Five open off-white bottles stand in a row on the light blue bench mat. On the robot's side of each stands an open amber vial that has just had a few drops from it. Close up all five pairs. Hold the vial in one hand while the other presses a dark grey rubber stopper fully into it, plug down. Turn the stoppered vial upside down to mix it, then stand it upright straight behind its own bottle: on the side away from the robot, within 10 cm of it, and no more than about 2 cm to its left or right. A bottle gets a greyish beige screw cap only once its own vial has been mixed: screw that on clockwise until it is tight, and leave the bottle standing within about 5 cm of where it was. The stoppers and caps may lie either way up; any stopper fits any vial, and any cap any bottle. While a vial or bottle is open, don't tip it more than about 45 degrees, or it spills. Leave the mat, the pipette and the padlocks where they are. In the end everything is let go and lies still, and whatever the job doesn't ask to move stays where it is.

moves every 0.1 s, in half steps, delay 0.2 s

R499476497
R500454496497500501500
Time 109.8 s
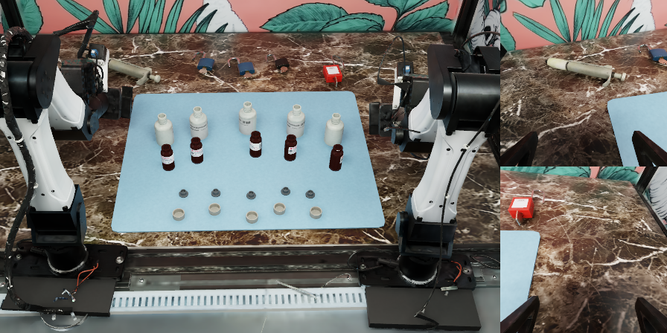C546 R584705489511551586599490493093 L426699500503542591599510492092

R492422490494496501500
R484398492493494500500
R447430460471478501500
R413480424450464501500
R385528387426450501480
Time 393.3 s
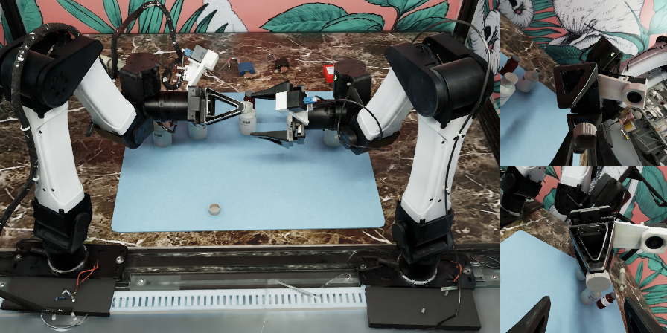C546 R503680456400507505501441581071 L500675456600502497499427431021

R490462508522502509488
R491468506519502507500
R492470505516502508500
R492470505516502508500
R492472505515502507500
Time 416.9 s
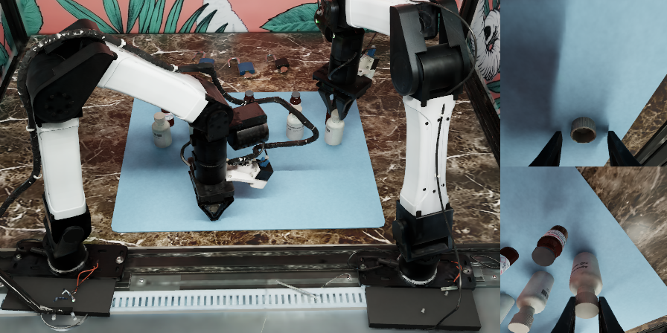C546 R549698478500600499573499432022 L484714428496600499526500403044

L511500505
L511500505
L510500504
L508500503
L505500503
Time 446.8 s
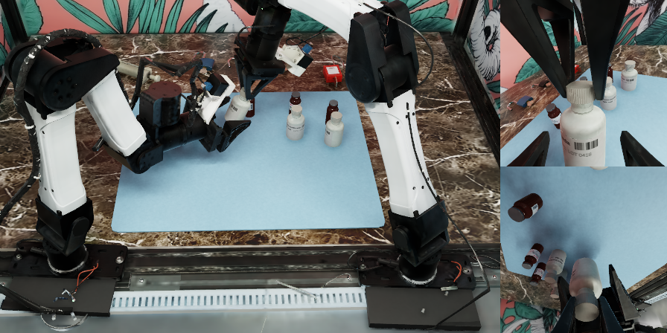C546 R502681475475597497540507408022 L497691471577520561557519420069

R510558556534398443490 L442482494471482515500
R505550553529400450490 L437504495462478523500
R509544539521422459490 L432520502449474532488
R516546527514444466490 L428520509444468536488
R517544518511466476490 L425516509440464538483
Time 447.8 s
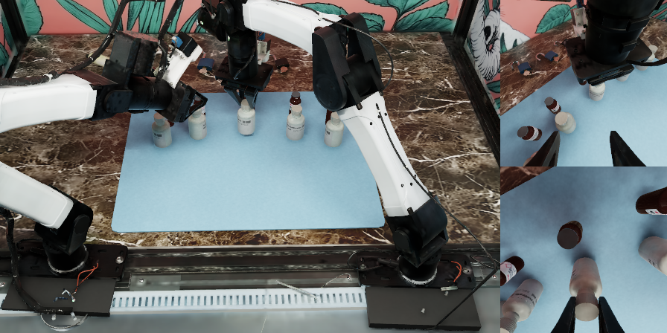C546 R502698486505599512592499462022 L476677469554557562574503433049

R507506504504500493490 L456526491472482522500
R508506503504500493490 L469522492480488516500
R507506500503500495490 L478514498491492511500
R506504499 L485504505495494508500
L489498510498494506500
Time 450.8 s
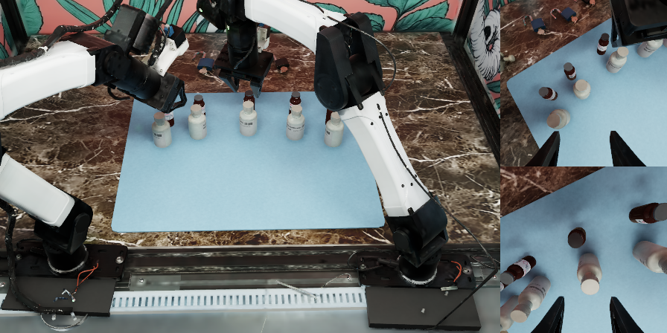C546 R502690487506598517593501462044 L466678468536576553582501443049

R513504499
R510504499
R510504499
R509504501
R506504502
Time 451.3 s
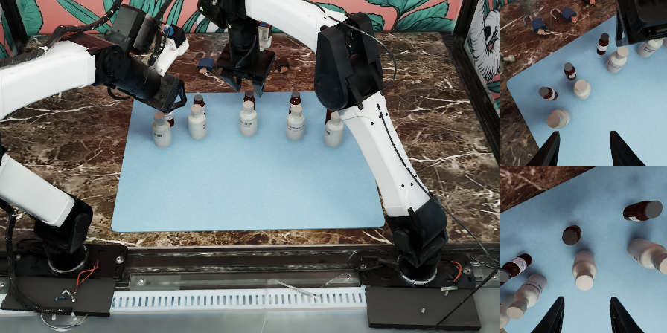C546 R503689486507598516593499462044 L466678468536576553582501443049

R504504500
R500504500
R498508499
R497506498
R498506499
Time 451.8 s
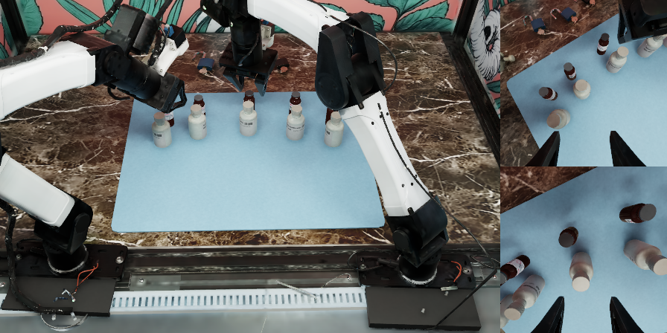C546 R504689487508599515593499462044 L466678468536576553582501443049

R498506499
R498506499
R498506499
hold
hold
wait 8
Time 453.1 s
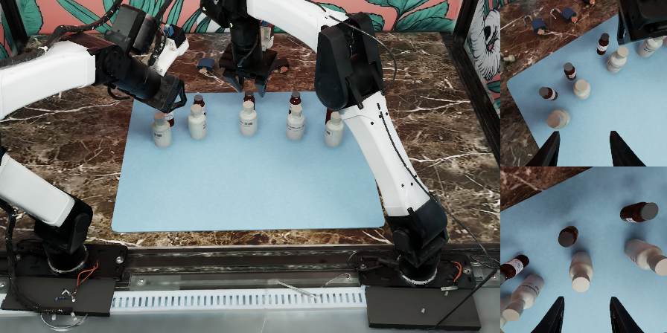C546 R504690487508599514593498462044 L466678468536576553582501443049

hold
hold
hold
hold
hold
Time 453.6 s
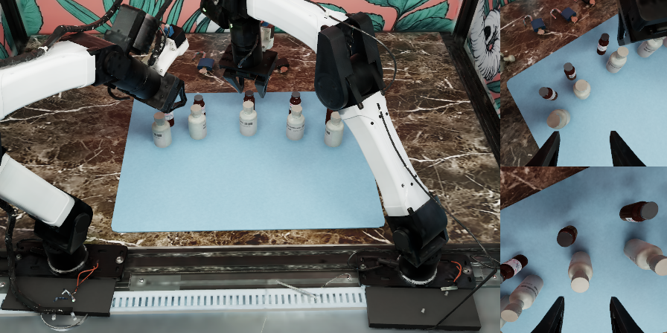C546 R505690486508599514593498462044 L466678468536576553582501443049

done
